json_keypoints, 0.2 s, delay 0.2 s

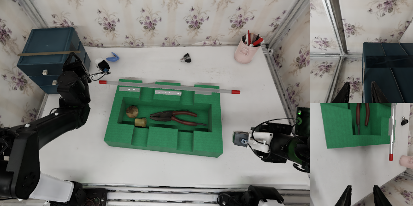R 183 -277 204, 51 20 -84, 86 -12 49, 32. L 469 327 232, 94 33 1, 2 0 -100, 30. Camera 5 -5 748, 47 5 -88, 2 -100 -4
{"right": {"points": [121.7, -301.4, 304.2, 160.4, -274.3, 190.9, 205.1, -280.6, 216.5]}, "left": {"points": [355.7, 288.0, 229.8, 469.5, 327.1, 206.7, 468.7, 327.4, 256.4]}}

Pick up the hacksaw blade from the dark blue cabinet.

{"right": {"points": [121.8, -301.4, 304.3, 160.4, -274.1, 191.0, 205.1, -280.4, 216.6]}, "left": {"points": [355.8, 287.9, 224.6, 469.0, 327.0, 199.2, 469.4, 327.3, 247.5]}}
